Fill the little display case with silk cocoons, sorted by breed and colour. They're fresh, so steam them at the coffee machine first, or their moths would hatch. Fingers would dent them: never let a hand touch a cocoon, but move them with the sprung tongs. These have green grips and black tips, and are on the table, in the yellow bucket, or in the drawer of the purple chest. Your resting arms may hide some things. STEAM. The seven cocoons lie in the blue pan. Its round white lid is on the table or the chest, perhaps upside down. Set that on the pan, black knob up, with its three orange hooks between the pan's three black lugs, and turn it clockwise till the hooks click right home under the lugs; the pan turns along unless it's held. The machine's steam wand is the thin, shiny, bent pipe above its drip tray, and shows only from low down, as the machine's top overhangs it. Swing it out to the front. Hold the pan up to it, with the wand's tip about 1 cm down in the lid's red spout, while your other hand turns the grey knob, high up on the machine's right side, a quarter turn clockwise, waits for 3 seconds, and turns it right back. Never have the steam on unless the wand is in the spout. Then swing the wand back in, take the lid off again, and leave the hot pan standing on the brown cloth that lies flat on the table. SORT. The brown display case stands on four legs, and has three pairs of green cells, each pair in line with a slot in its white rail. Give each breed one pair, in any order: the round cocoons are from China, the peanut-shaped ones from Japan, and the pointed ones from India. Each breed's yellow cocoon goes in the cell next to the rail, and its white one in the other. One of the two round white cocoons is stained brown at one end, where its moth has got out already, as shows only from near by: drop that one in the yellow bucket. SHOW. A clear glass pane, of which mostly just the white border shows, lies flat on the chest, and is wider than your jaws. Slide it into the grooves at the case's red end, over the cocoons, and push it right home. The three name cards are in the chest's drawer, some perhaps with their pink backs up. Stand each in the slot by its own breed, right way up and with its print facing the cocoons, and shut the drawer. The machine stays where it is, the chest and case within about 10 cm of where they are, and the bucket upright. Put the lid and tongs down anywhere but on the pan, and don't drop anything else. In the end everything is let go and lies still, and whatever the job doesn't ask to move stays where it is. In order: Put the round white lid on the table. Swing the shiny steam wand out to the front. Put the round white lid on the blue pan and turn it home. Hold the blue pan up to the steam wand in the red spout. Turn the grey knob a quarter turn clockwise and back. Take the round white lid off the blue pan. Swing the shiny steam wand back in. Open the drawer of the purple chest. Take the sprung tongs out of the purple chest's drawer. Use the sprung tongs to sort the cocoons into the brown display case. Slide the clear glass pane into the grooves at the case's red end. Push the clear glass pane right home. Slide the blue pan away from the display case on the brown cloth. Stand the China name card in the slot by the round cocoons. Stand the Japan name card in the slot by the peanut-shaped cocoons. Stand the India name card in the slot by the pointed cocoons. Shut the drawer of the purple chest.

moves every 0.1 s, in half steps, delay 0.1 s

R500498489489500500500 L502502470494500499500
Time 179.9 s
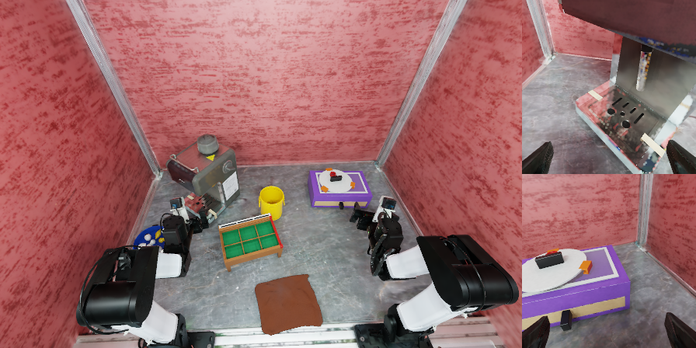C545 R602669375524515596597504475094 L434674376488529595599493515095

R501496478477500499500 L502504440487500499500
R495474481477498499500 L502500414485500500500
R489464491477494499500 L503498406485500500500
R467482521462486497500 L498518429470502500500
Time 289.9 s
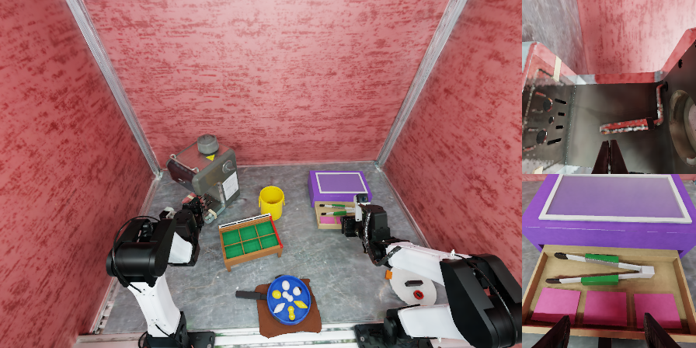C545 R585681371502557582600494502058 L438672389488515598508402516000

R501498507
R502500505
R503502503
hold
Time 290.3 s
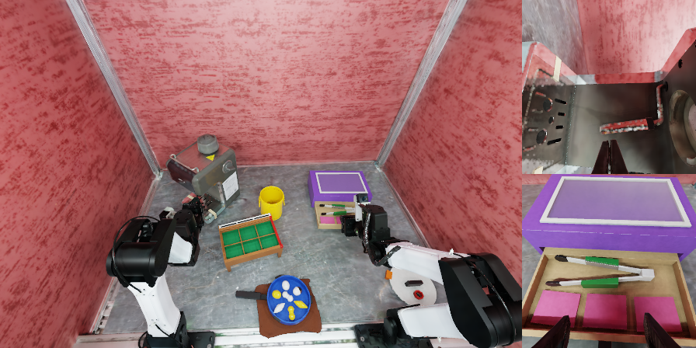C545 R585681372502556583600494502058 L438672389488515598508402516000

hold
hold
hold
hold
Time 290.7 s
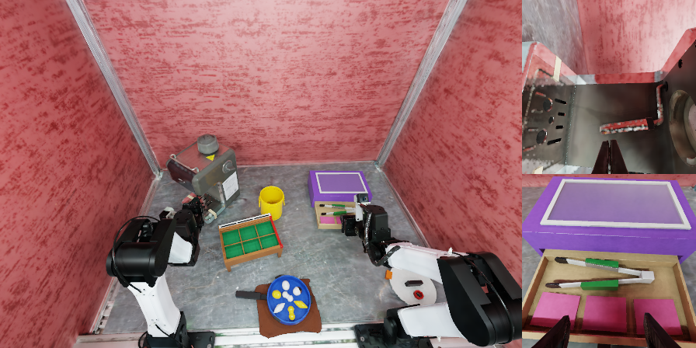C545 R585681372501555584600494502058 L438672389488515598508402516000

hold
R496504505486486483467
R493506512476472466467
R488498523467458451482
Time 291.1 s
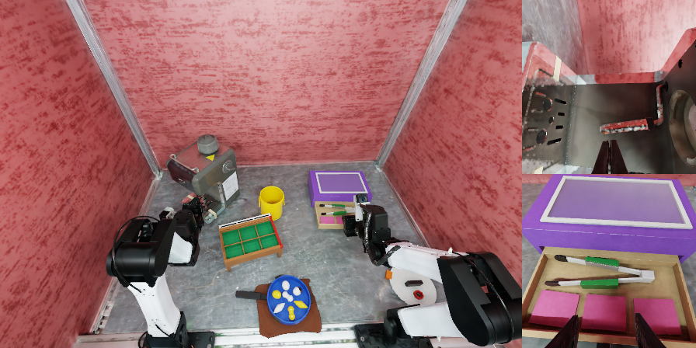C545 R585682373501558581599489507026 L438672389488515598508402516000

R486490527463450445500
R488496517459446443500
R490504502455444444500
R493514486449442446500
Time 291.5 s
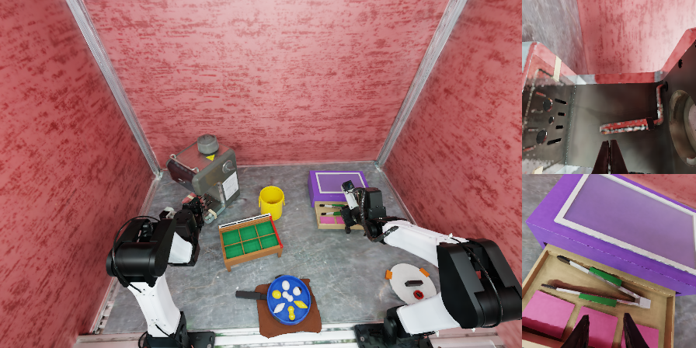C545 R583677381499568573588466533025 L438672389488515598508402516000

R494514478446440448500
R494512469446436453500
R494510463445432455500
R496512459444430458500
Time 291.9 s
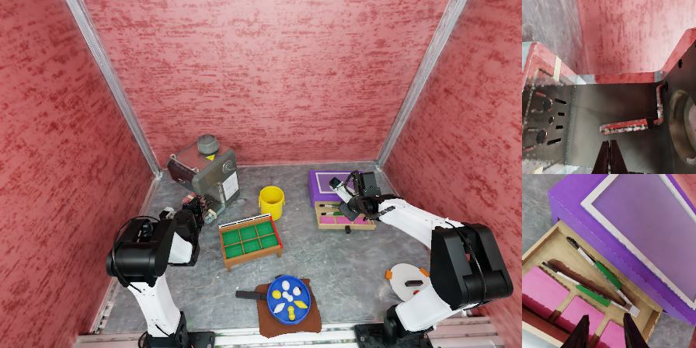C545 R582677382498582557565457563025 L438672389488515598508402516000

R498512458445428461500
R500520461445426466500
R501526461444424467500
R503534473447424471500
